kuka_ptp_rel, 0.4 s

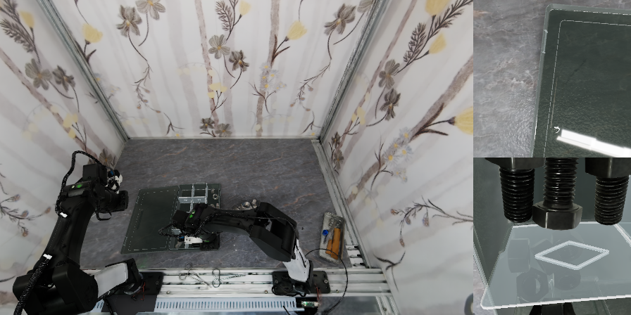R joints 69 114 84 -65 7 -23, 139 16 50, 8 -13 -99, 100 4 8, 12. L joints 16 67 59 -64 3 5, 238 365 162, 32 5 -95, 16 -99 0, 20. Camera -130 -74 887, 64 0 -77, -1 -100 0

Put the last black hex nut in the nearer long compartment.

R: PTP_REL {A1 0.01, A2 0.05, A3 -0.02, A4 0.01, A5 0.05, A6 -0.03}
R: GRIP(0.0)
L: GRIP(19.9)
